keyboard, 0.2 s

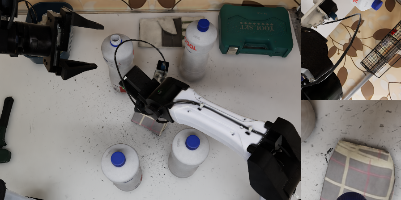R 1 751 319, -6 91 40, 98 14 -17, 30. L -119 468 324, 84 49 21, 23 -69 68, 75. Camera 854, -1 92 40, 100 1 0

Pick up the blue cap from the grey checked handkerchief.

R> a4 r28 i5 q3 j6 x16
